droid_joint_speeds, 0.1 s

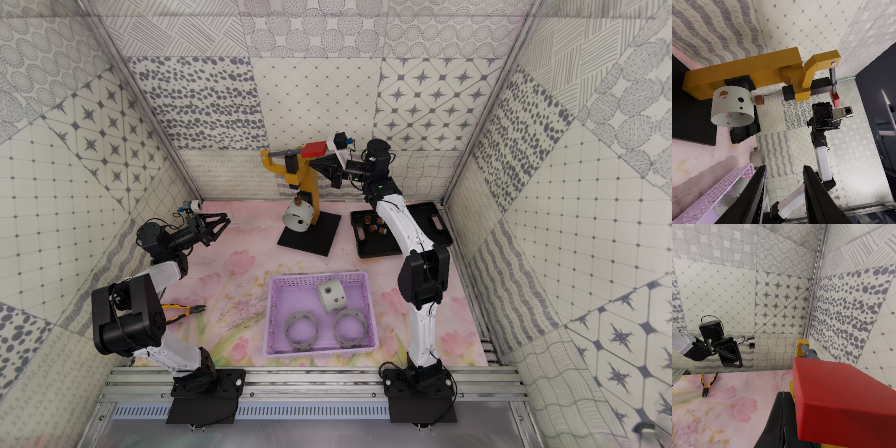R joints 18 120 120 7 -62 -1, 484 0 428, 19 98 6, 97 -19 12, 0. L joints 20 94 49 57 76 -90, 399 284 280, 56 -82 7, -19 -5 98, 32. Camera -118 -60 895, 63 -1 -78, 0 -100 1

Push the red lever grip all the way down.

[0.01, 0.00, 0.29, -0.33, 0.25, 0.39, 1.00, 0.00, 0.00, 0.00, 0.00, 0.00, 0.00, 0.65]
